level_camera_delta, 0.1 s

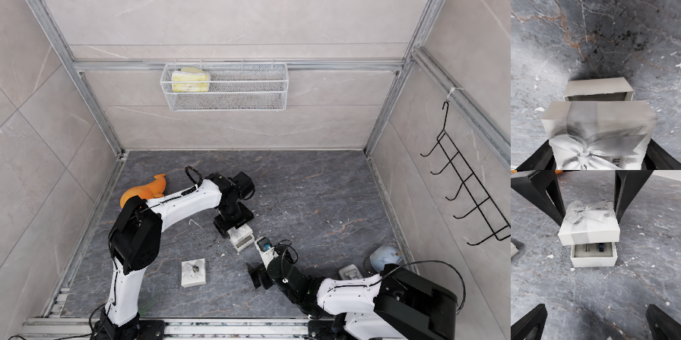R 17 813 333, -49 51 71, 82 -1 57, 94. L -62 808 428, 15 99 -3, 81 -10 58, 73. Camera 880, 0 76 65, 100 0 0

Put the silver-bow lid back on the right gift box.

R500500500500500500501 L498515500498499499498
